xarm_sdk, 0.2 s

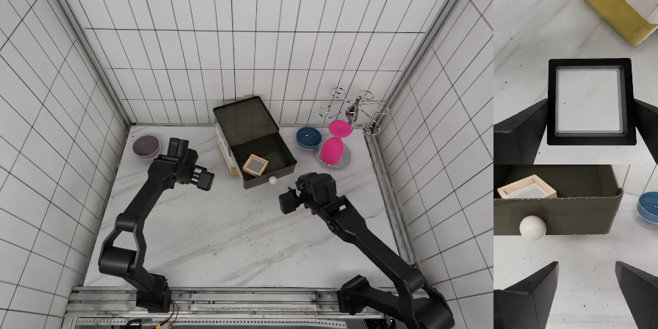R 325 -142 189, 74 31 -59, 38 -93 -2, 49. L 395 219 143, 46 -15 -87, -33 -94 -2, 67. Camera -102 30 992, 54 0 -84, 0 -100 0
right.set_servo_cartesian([324.9, -141.7, 188.5, -178.3, -53.5, 20.9])
right.set_gripper_position(489)
left.set_servo_cartesian([394.7, 219.3, 143.2, -178.7, -29.0, -20.1])
left.set_gripper_position(665)

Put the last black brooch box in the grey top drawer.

right.set_servo_cartesian([324.9, -141.6, 188.5, -178.3, -53.5, 21.0])
right.set_gripper_position(491)
left.set_servo_cartesian([393.5, 181.8, 199.0, -178.9, -30.3, -22.1])
left.set_gripper_position(610)
